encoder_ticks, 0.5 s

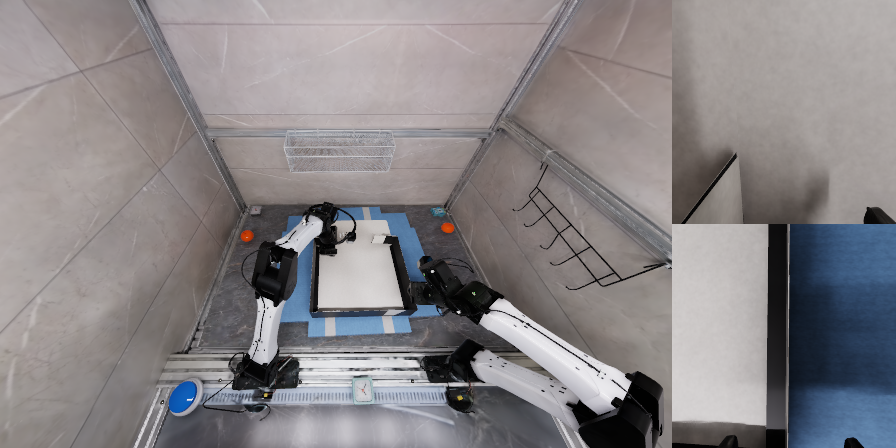R joints 31 57 40 -46 9 30, 216 -206 116, 45 9 -89, 0 -99 -10, 54. L joints -22 128 107 -56 10 69, 443 89 67, 15 -23 -96, -99 3 -16, 76. Camera -42 90 799, 64 -2 -77, -3 -100 0
2405,2700,2504,1522,2153,2392,54,1797,3503,3269,1412,2162,2835,76

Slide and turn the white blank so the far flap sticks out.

2419,2723,2412,1639,2159,2405,48,1800,3531,3387,1335,2160,2788,77
